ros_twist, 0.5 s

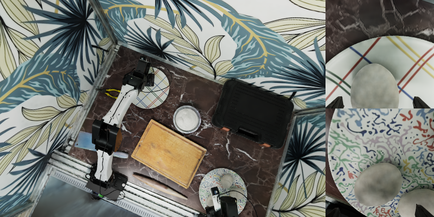R 118 -245 68, 0 0 -100, 64 -77 1, 78. L 568 363 40, 40 14 -90, 34 -94 0, 79. Camera 331 141 909, 14 6 -99, 42 -91 0

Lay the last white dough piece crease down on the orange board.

right_twist: {linear: {x: 0.000, y: -0.001, z: 0.000}, angular: {x: 0.00, y: 0.00, z: 0.00}}
right_gripper: {position: 0.079}
left_twist: {linear: {x: 0.001, y: 0.000, z: 0.000}, angular: {x: 0.00, y: 0.00, z: 0.00}}
left_gripper: {position: 0.080}
